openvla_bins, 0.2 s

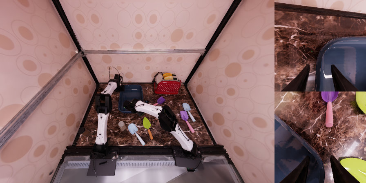R 46 177 818, 38 20 90, 62 67 -41, 50. L -180 -14 975, 11 26 96, 99 -9 -9, 51. Camera 798, 0 -64 -77

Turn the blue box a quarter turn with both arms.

128 128 128 128 128 128 143 128 128 128 128 128 128 143
